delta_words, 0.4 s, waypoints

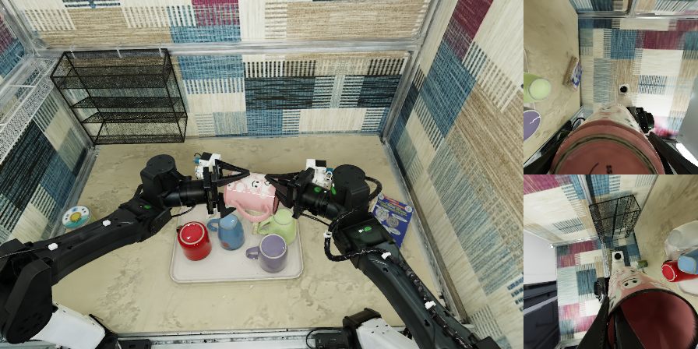R 11 545 433, -83 9 55, -2 98 -19, 7. L -51 581 439, 98 6 17, 5 -100 6, 94. Camera 870, -1 77 63, 100 2 0

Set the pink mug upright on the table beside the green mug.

R right 14 near 3 tipaway 2 ccw 2 tipright 1 close 7 L left 29 down 2 near 8 tipnear 5 cw 1
